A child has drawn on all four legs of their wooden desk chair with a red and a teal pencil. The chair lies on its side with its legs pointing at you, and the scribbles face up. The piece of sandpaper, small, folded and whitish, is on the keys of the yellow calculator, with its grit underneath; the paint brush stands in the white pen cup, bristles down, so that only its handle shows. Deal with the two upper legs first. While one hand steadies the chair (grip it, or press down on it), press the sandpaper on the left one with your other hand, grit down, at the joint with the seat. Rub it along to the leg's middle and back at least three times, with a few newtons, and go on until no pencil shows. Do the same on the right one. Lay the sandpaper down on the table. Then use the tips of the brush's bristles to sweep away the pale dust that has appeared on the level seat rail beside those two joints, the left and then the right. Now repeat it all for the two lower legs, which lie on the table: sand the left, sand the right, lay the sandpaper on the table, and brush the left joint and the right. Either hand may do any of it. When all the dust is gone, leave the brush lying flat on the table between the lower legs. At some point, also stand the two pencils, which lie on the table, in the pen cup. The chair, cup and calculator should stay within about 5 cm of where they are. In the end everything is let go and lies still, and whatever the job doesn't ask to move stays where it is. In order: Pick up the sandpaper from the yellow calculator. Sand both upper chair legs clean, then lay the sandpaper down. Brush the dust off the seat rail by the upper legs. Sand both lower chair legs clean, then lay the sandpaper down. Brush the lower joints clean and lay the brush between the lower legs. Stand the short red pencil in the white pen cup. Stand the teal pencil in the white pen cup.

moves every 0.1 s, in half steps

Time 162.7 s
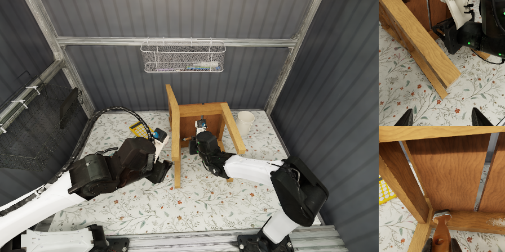C547 R507656381473539588596512525018 L480627332541565564585499447058

R552530482491524489490
R542530481491516487490
R528530480493506487490
R518530479493498487490
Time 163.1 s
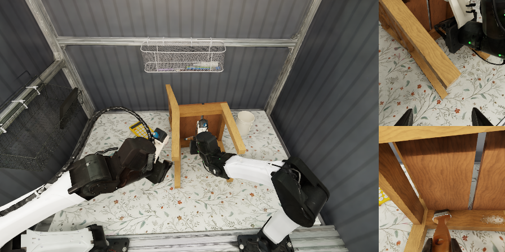C547 R509656381476539589597512521018 L480627332541565564585499447058

R510530479493492487490
R504530478493488487490
R496530476493484489490
R488530475493480489490
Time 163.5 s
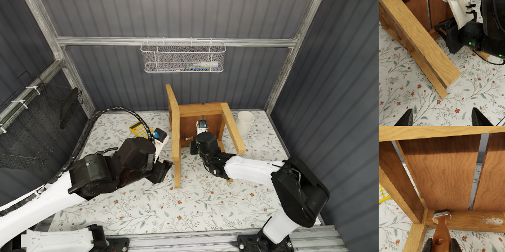C547 R509656381475539589597510523018 L480627332541565564585499447058

R482530474491476491490
R476530474491472491490
R486532473491480493490
R494532469490488495490
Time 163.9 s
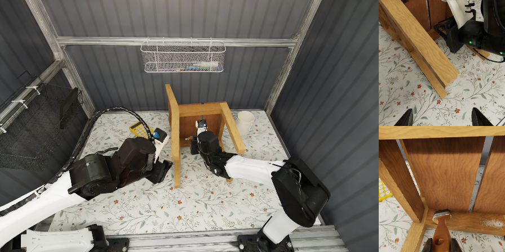C547 R508656381472539588596507527018 L480627332541565564585499447058

R503532468488496497490
R511532467488500497490
R519530465488506497490
R525530464488512495490
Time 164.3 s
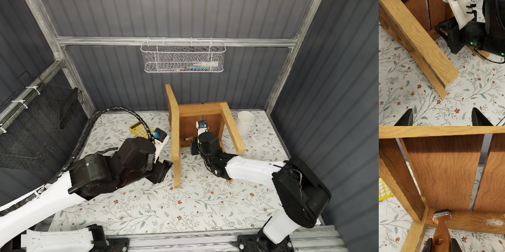C547 R509656381473539588596508526018 L480627332541565564585499447058

R531530466488516495490
R537530469488518495490
R543528463489518493490
R546528455489518493490
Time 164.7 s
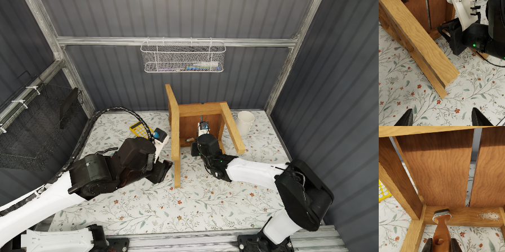C547 R510656379476539589597510522018 L480627332541565564585499447058

R542514445491512491490
R537500441491508491490
R533484442493504491490
R528472446493502493490
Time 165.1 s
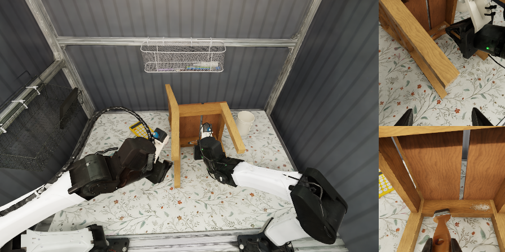C547 R513653372479540589598509520018 L480627332541565564585499447058

R525488460492502495490
R520504472493504493490
R516514481493504493490
R513516485494504496490
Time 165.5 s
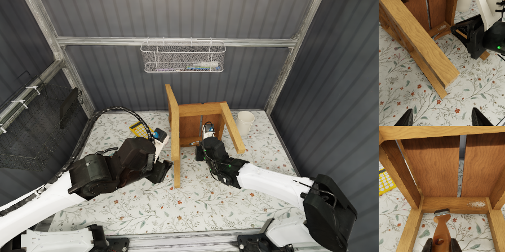C547 R515651369479542588598508520018 L480627332541565564585499447058

R511510487496504498490
R511508487
R509506489
R509506491
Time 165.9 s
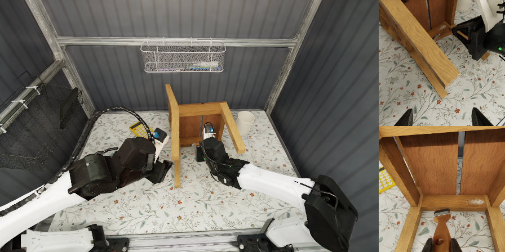C547 R515651368480543588598508519018 L480627332541565564585499447058

R508506495
R504508496
R502504498
hold
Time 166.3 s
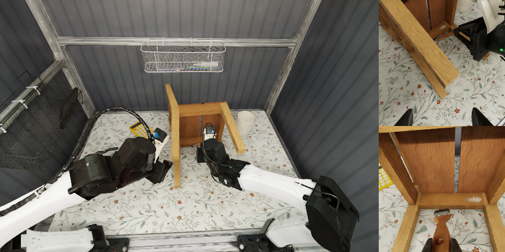C547 R516652368481544588598507518018 L480627332541565564585499447058

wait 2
R506494502502510500490
R513488507502518502490
R523484512504528502490
R528478520504536504490
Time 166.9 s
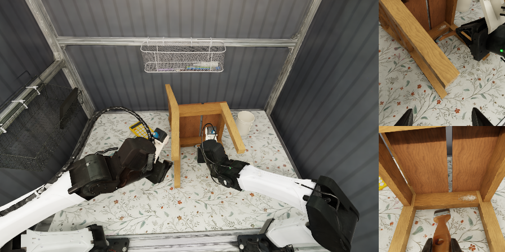C547 R519652368488543589599507510018 L480627332541565564585499447058

R528474526506540504490
R528478530506540504490
R532492533504542500490
R533498533504542500490
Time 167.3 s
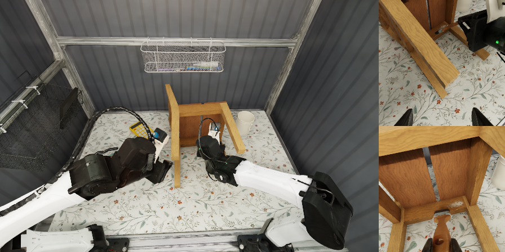C547 R522648371501540592599510494018 L480627332541565564585499447058

R535502537504542500490
R535506541506542500490
R531518545504532500490
R528528546504524498490
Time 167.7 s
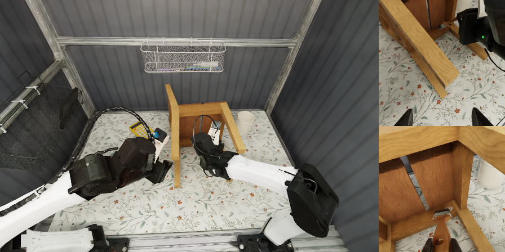C547 R525650375517539591597510478018 L480627332541565564585499447058

R525532542502518498490
R519528540504514500490
R512532527504510500490
R508534521504508500490
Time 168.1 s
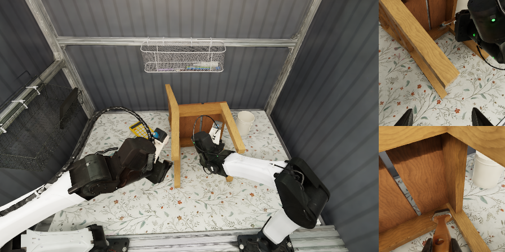C547 R528654380523538589595510471018 L480627332541565564585499447058

R505542512502506500490
R505548508
R506542502
R506538496
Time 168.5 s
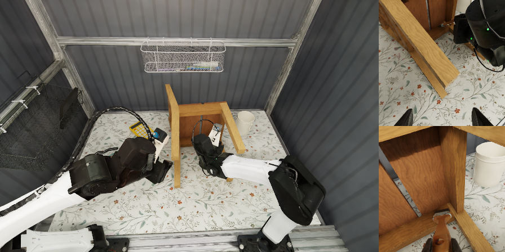C547 R528657381523536590595513470018 L480627332541565564585499447058

R499536492496498496490
R493536491494492494490
R487534491493486491490
R481532492491482491490
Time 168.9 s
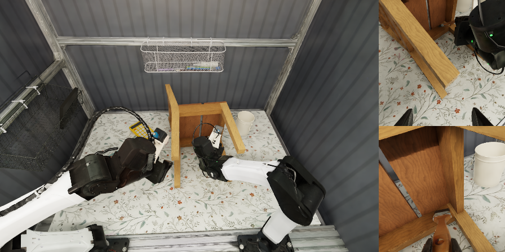C547 R528658380524534591594515470018 L480627332541565564585499447058

R475530492491476491490
R469528491489474493490
R463526491488470495490
R456526493488466495490
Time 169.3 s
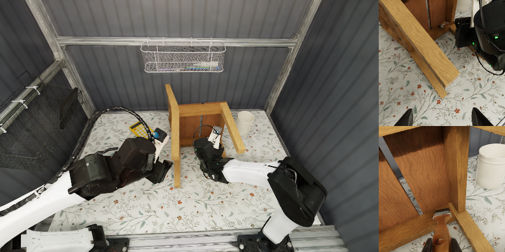C547 R528658379521533592596512474018 L480627332541565564585499447058

R462526493490472497490
R468524493490480497490
R478524496490488499490
R488524497490496499490
